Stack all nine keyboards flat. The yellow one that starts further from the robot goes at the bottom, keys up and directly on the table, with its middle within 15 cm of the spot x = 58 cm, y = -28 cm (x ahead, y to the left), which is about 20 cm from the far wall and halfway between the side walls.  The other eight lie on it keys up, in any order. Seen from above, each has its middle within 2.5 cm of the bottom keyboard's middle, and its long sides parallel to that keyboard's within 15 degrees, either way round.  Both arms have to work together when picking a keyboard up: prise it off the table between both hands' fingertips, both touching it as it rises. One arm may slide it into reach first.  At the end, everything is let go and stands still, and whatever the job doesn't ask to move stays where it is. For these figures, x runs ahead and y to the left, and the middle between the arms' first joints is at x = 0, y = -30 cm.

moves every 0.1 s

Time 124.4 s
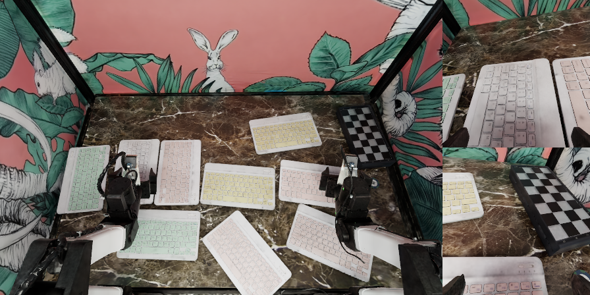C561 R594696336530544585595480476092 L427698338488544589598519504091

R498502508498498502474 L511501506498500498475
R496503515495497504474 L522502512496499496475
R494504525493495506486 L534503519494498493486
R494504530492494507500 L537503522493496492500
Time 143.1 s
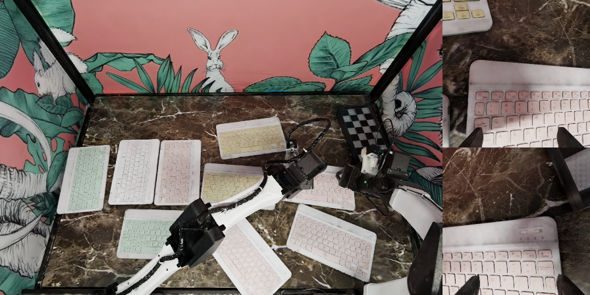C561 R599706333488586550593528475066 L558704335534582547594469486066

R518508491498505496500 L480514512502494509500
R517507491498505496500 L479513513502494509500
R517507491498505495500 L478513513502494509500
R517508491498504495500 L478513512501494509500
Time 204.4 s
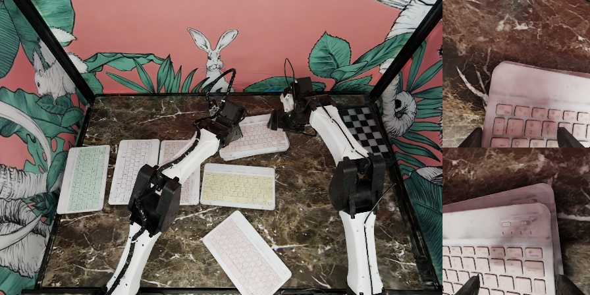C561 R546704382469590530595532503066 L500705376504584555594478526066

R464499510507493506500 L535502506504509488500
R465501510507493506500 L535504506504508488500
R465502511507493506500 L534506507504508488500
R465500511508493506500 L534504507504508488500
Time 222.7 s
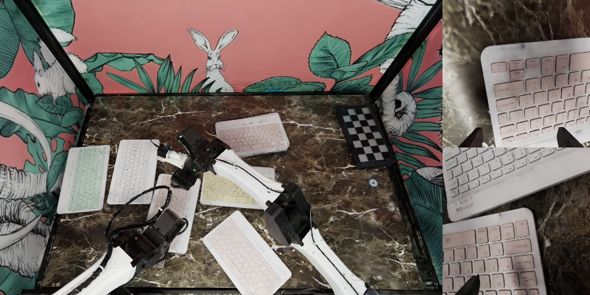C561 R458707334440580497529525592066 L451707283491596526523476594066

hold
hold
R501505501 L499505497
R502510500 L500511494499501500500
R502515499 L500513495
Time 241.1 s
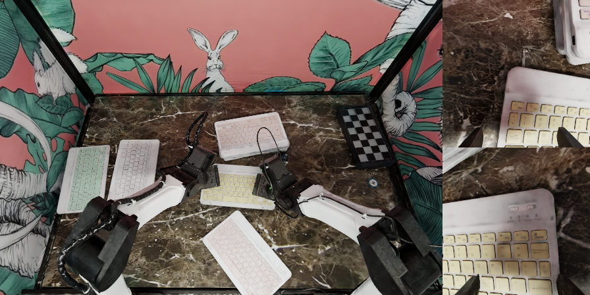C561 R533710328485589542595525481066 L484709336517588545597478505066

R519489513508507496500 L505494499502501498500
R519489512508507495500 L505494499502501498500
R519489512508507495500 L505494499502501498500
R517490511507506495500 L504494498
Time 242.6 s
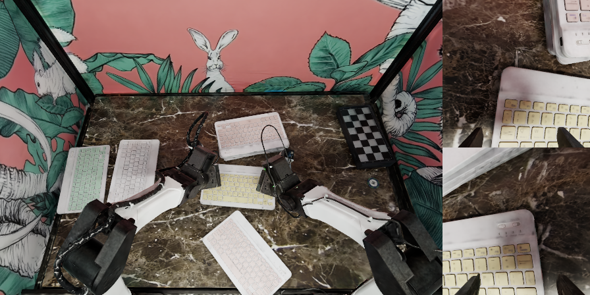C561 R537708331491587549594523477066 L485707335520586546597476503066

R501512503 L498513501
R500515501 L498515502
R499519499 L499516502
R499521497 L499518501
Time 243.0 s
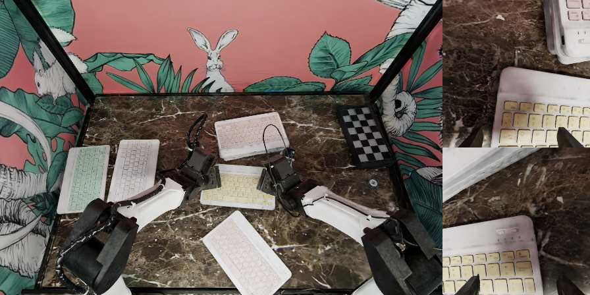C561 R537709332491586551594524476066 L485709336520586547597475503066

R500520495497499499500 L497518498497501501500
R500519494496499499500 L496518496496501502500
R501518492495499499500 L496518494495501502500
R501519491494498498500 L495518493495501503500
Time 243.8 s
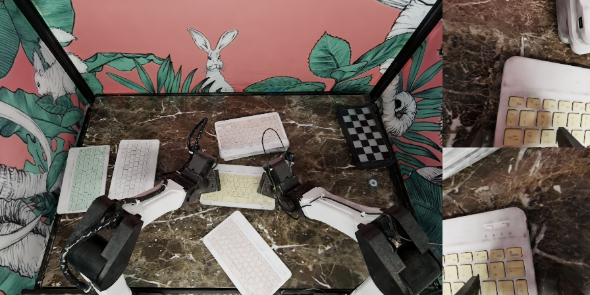C561 R538713331492587548594522476066 L485713334520587544597476503066

R495519488492498498500 L499519489493501503500
R489518489493498499500 L505518489493501503500
R484515491494497501500 L510516490494502501500
R479512493495496504500 L515513491494503498500
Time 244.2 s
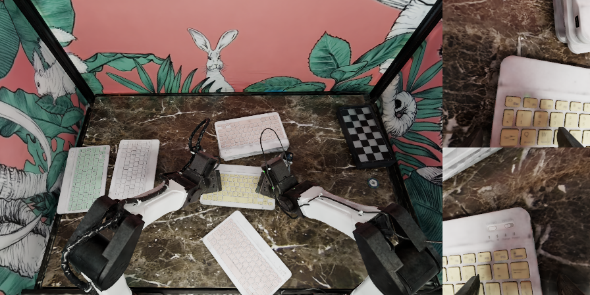C561 R537713331492587548594523475066 L486713334520587544597476503066

R477509493496495505500 L517510492495504496500
R475506495497494507500 L518508493495504495500
R475504497498494507500 L518506495496504495500
R474502499499494508500 L521503496497505494500
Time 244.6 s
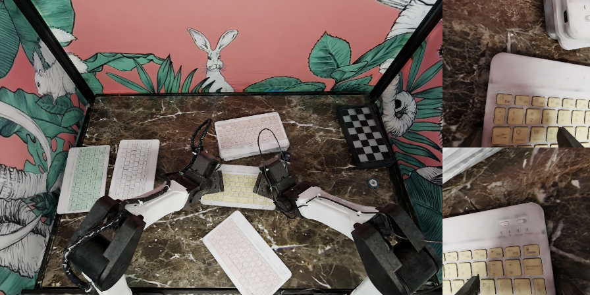C561 R535713331489587548594525476066 L488713333522587544597474501066

R472494504501494509500 L523495501500505493500
R471487509504494510500 L526487506502505492500
R471479510505494510500 L526479507503505491500
R471472510505494510500 L526472508503505491500
R471460511505494510500 L526461508504505491500
R471450511506494510500 L526450508505505491500
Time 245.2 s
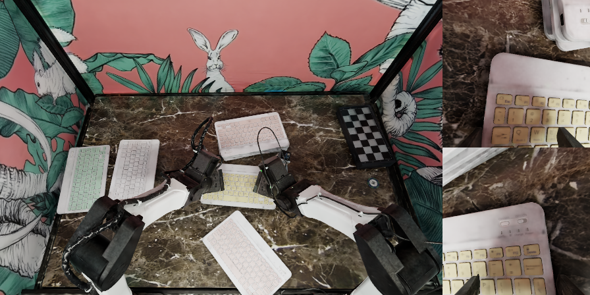C561 R535710331490587547594523476066 L488710333522588543597475502066

R471444510506494510500 L526443507505505490500
R471444509506494511500 L526441507505505490500
R471457507505494511500 L526454505504505490500
R470471505504493511500 L525467503503505490500
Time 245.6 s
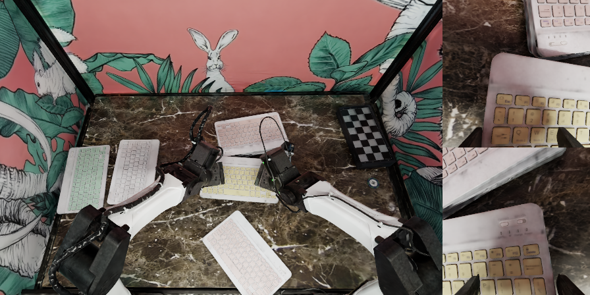C561 R535699333491586550594524475066 L488700335522587545597475502066

R469480504504493511500 L525477502503506491500
R469483504503493511500 L525479502503506491500
R469483505503493511500 L525479502503506491500
R469482505504493511500 L525479503503506491500
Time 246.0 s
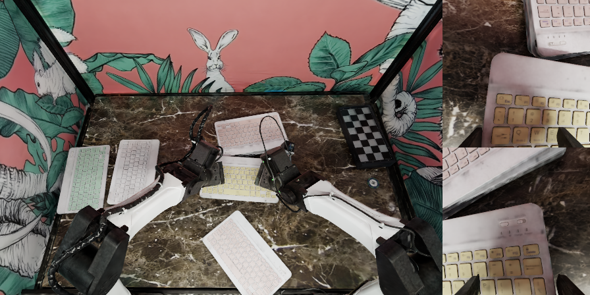C561 R535699332491586550594524475066 L488700335521587545597475502066

R470484505504493511500 L525480503503505490500
R470485505504493511500 L525480503503505490500
R470484505504493511500 L525481503503505490500
R470484505504493511500 L525481503503505490500
R472475506504491511500 L531470502504504489500
R474465507504489512500 L537459502504503488500
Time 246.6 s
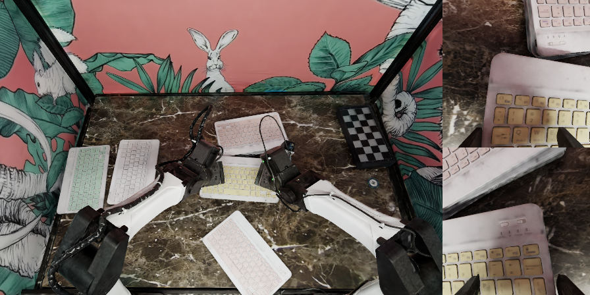C561 R535698333492587549594523476066 L488699334521587544597475503066

R479461512504484513500 L549453504505501487500
R482460517504480515500 L560450506506499485500
R478466516503478516500 L561456505506499484500
R475476521502475516500 L560470513505497485500
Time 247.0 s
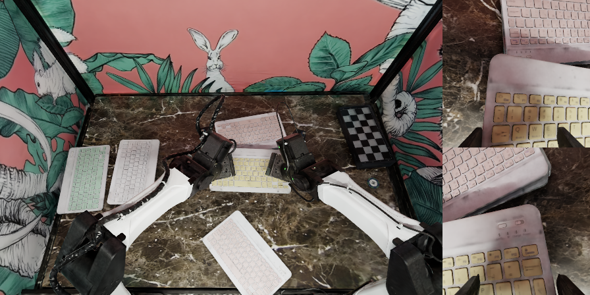C561 R543691338490586550595523479066 L496687337521584550596472507066

R472482526501472516500 L557483521503495487500
R472487532501471515500 L559491528503493488500
R466495536500472515500 L555496533503495488500
R459501535498473515500 L550498534504497488500
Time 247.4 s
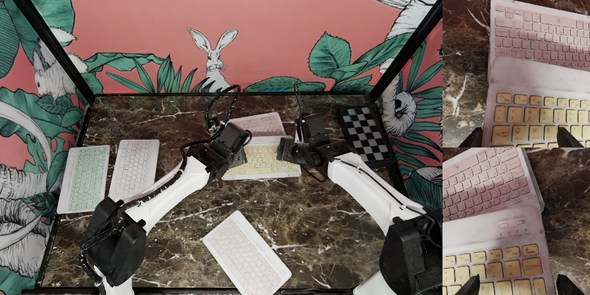C561 R550689351486586549597522489066 L503686346516583553594472517066

R454503532498474516500 L545498536504499488500
R449506530497476516500 L542499540504501488500
R446509527496477516500 L540500545505502488500
R444511522495478516500 L538499543506503487500
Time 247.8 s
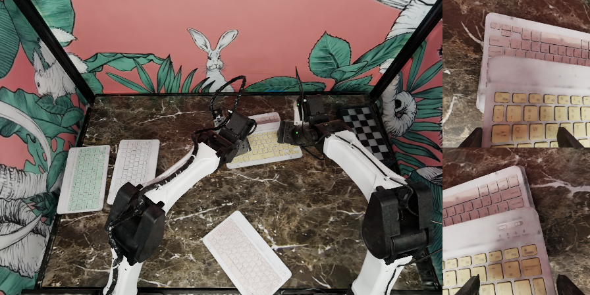C561 R551690368484585550598521496066 L505690357511584553593473523066

R444517519494480516500 L535504542506504488500
R445521515492482516500 L533506540506505490500
R446523511492483515500 L533505538506506490500
R450524504491484514500 L530506533506506491500
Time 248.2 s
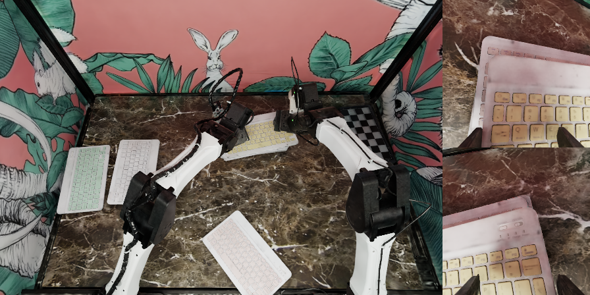C561 R550694380482584551598522498066 L504696368509584554593473526066

R452524497491485513500 L528506526505506491500
R454523493491486512500 L528505521505506491500
R456523491492486512500 L527504519505506492500
R458521489492487512500 L527501516505506492500
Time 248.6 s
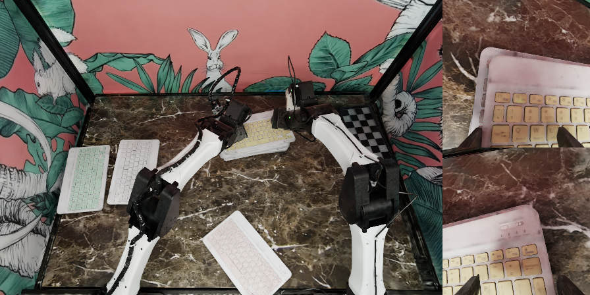C561 R549698384481585550597522499066 L504700372507584554593475527066

R459520487492487511500 L527501514505506491500
R459520487492487511500 L526501513505506491500
R459520487493488511500 L526501513505506491500
R461522487493488511500 L526504513505506491500
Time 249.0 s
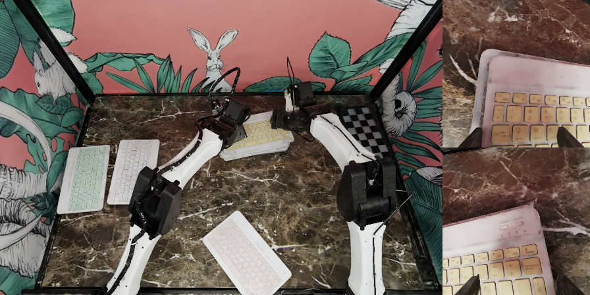C561 R549700385480585549597523499066 L503701373507584553593475527066

R462522488493489510500 L526505514506506491500
R462520488494489510500 L526502514506505491500
R462517488494489511500 L526501513506505491500
R462514488495488511500 L526500512506505491500
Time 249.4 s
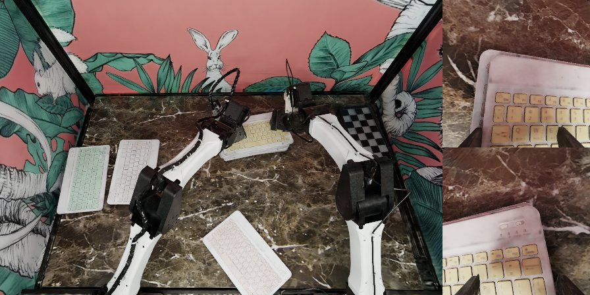C561 R549702385481586548597523499066 L503702373507584553593475526066

R462513488495488511500 L526500512506505491500
R462513488495488511500 L526500512506505491500
R462513488495489511500 L526500511506505491500
R462514487495489511500 L526500511505505491500
R461514487495489511500 L526500511505505491500
R462514487494488510500 L526500511505505491500
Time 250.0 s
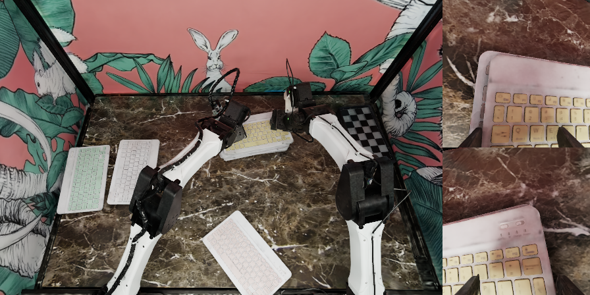C561 R549702385481585548597523499066 L503702373507584554593475526066

R462514486494488510500 L526500511505505491500
R462514486494488510500 L526499511505505491500
R462518486494489511500 L526502511505505491500
R462523486494489511500 L526504511505505491500
R476522490495492507500 L511506511504502496500
R491521493495496503500 L497508512503499501500
R503517494495497501500 L485506510502498502500
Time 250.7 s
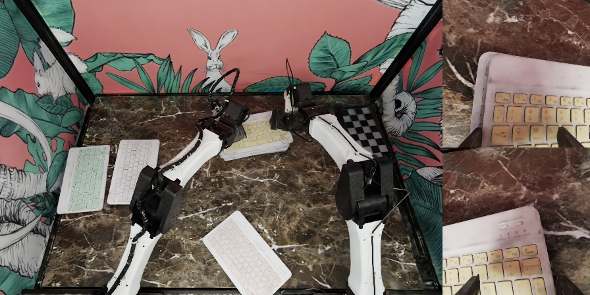C561 R549702386480585549597523499066 L503703374507584554593475526066

R514513496495498500500 L473505508502497503500
R521506497495498501500 L467499506501498503500
R525499498495498500500 L462488503501498503500
R524488498495498499500 L464476504501498504500
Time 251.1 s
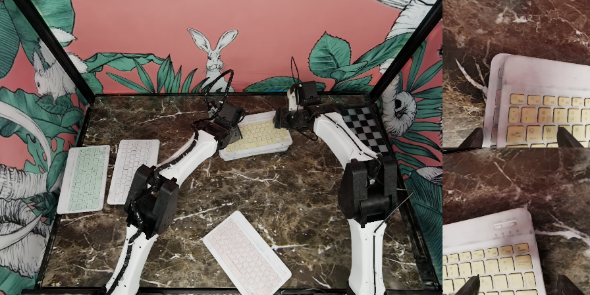C561 R553700386479585548597524500066 L499703374508584554593475526066

R517481497496498499500 L472466505502498503500
R504486486495496499500 L482472503501499503500
R497494476495495498500 L486483500500499504500
R493500463495494497522 L485492500499498504500
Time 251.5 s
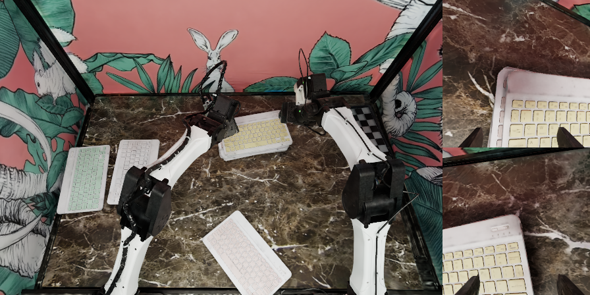C561 R556694385479585548597524500071 L497696375509582556593473526066

R490498455498493496522 L485496499498498505500
R484497453501492496512 L485495500498498504500
R483497457504491496500 L486494501499498504500
R485498463505492496500 L486495501499498504500
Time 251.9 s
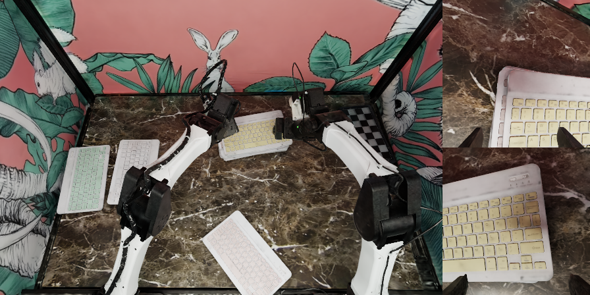C561 R550693369477586545597522507087 L497695375508583555593473526066

R487501464505493495500 L485496500499498504500
R488504463505493495500 L486495501499498504500
R488505461505493495500 L486495501500498504500
R488505460505493495500 L486494502500498504500
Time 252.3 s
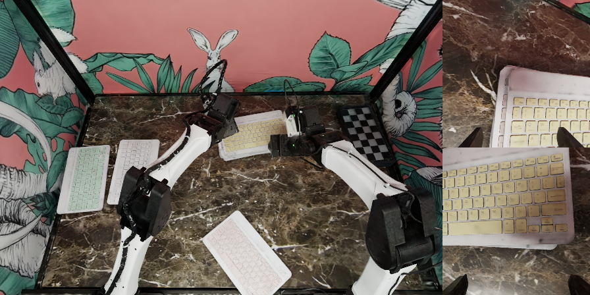C561 R546694356476586546597519515087 L497695375508583555593474526066

R488504462505493495500 L486494502500498504500
R488505462505493495500 L486493502500498504500
R488506461505493495500 L486493502500498504500
R489508460504493494500 L486492502500498504500
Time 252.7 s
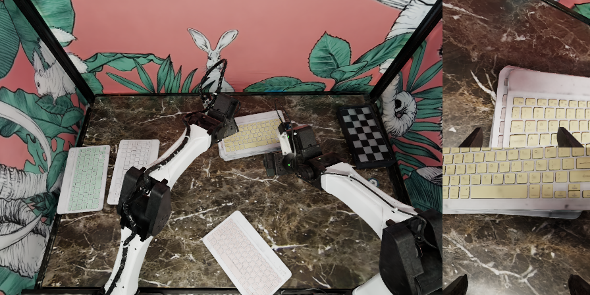C561 R540694342475584548596515523087 L497695375508583555593474526066

R489508460504494494500 L486493501500498504500
R490509461504494494500 L486493501500498504500
R491510460504494495500 L486493501500498504500
R492510460504495495500 L486492501500498504500
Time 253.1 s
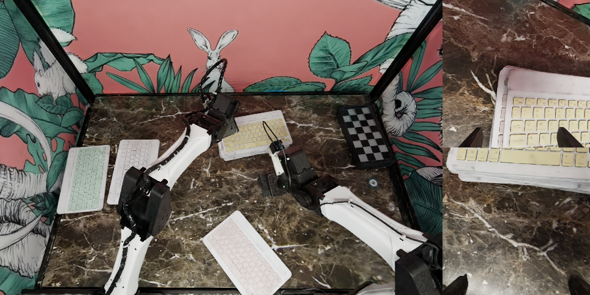C561 R535695329474583549594510532087 L497694375508583555593474526066

R491510460504495495500 L486491502500498504500
R491510460504496495500 L486490502500498504500
R492511461503497495500 L486490502500498504500
R493512460503497494500 L486493501500498504500
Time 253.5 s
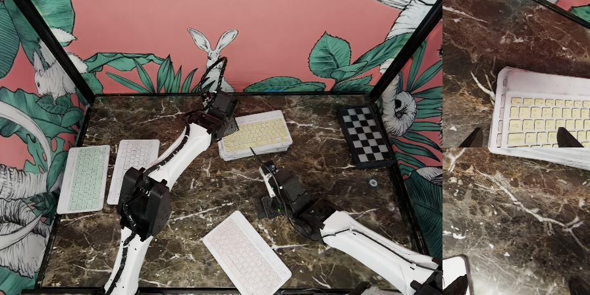C561 R529696315472582550591506541087 L497693375508583555593473526066

R494513460503497494500 L486494500499498504500
R495513460503498494500 L486494501499498504500
R496513461503498494500 L486493501500498504500
R496513462503499494500 L486493501500498504500
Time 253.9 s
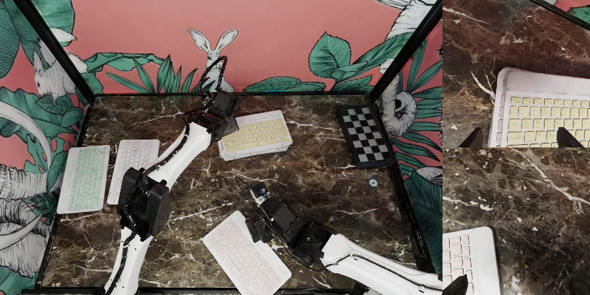C561 R524698301470581551588502548087 L497692375508583555593474526066

R497514462504499494500 L486495501499498504500
R497515462504499494500 L486494501499498504500
R498515462504499493500 L486493501500498504500
R498514464504500493500 L486495501500498504500
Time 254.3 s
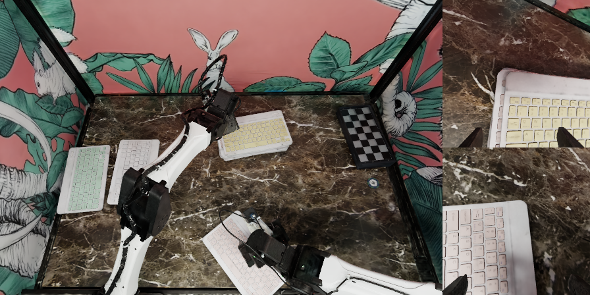C561 R518700287468580551583498555087 L497691375508583555593473526066

R500514464504500493500 L485497500499498504500
R503517464504501492500 L485496500499498504500
R506521465504501490500 L486495500499498504500
R511520479504503490500 L486495501499498504500
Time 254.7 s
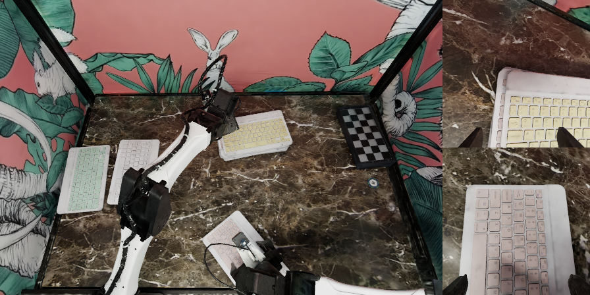C561 R512702273465579551579496561087 L497691375508583555593474526066

R512518484504503490500 L486494501500498504500
R510515486504503492500 L486495501500498504500
R508514484505501492500 L486496501499498504500
R506512485504501492500 L486496501499498504500
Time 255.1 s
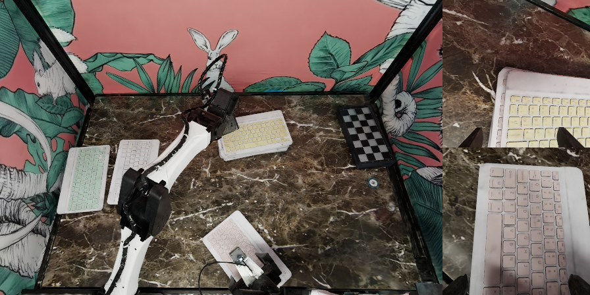C561 R512705266467579551578493562087 L496690374508583555593474526066

R507509492505502493500 L487495502500498503500
R506507496505502494500 L487497502500498503500
R507507497505502494500 L487498502500498503500
R507508498504502493500 L487498502500498503500
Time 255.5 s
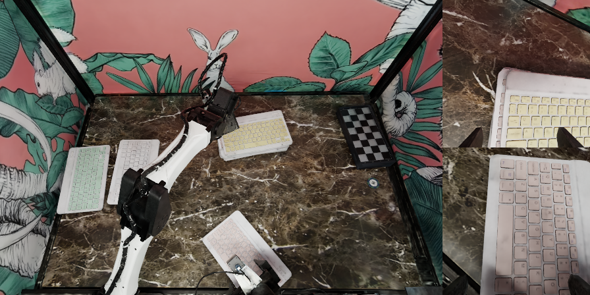C561 R511706262467579552578491562087 L496690375508583555593474526066

R507508498504501493500 L487498502500498503500
R507508498504501494500 L488498501500498503500
R507508497505501494500 L491497501500498503500
R508507500505501494500 L495497500
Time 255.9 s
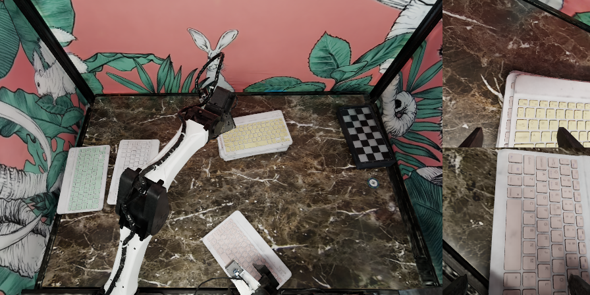C561 R510707259467579552577491563087 L493690375505584554593476527066

R508506503505502494500 L498497500
R509505506505502494500 L500497501
R509505506504502494500 L501497501
R509505505504501494500 L501498501
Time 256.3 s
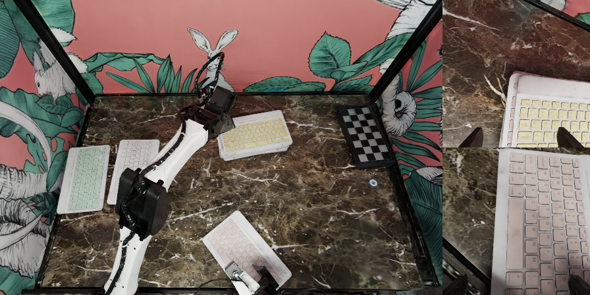C561 R510707259467579552577490563087 L493689375504584554593478528066

R509505505504501494500 L501499501
R509504505504501494500 L502499500
R506503503503501496500
R503501502
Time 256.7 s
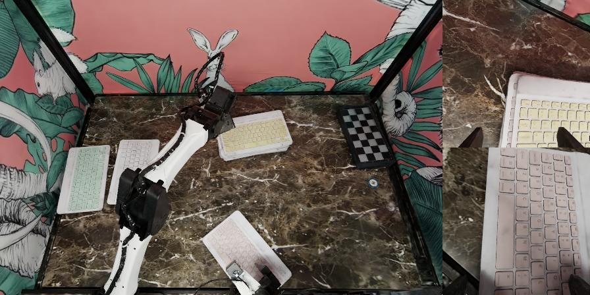C561 R512708260472579555577485562087 L493689375504584554593477528066

hold
hold
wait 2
R499504499
R498508499
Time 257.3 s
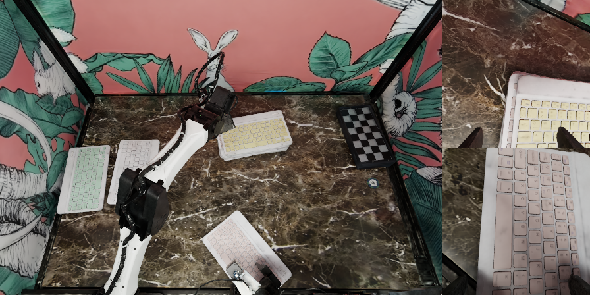C561 R512709261473578556577483561087 L493689375504584554593477528066

R498511499
R498512499
R499511499
R501511499
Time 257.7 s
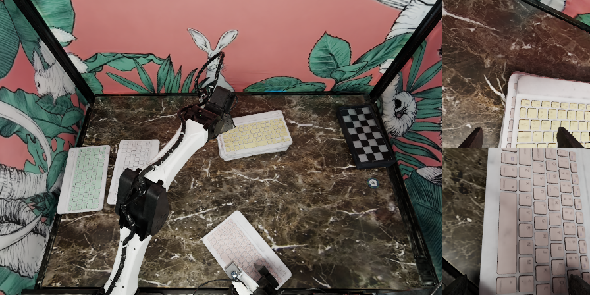C561 R511711260472578556577484561087 L493689375504584554593477528066

R504511499499500500500
R506512499499500498500
R509512498498500497500
R511513498498499496500
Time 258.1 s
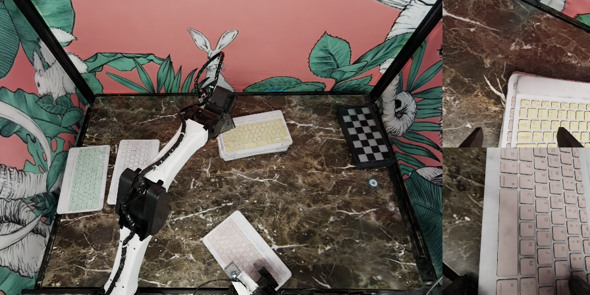C561 R511712260473578556578484561087 L493689375504584555593477528066

R514514497497498494500
R517516496497498492500
R519516498497497492500
R522516500497497492500
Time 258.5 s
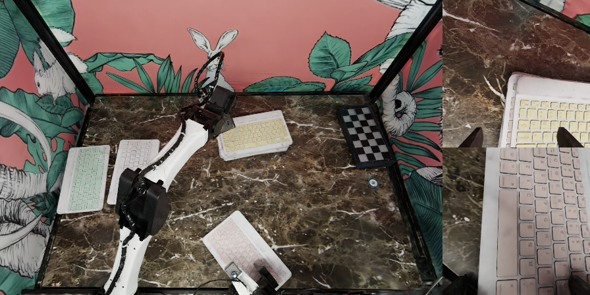C561 R511713261472578556578484561087 L493689375504584555593477528066

R526515503497496493500
R529514505497495492500
R533513508497495491500
R533512511498495491500
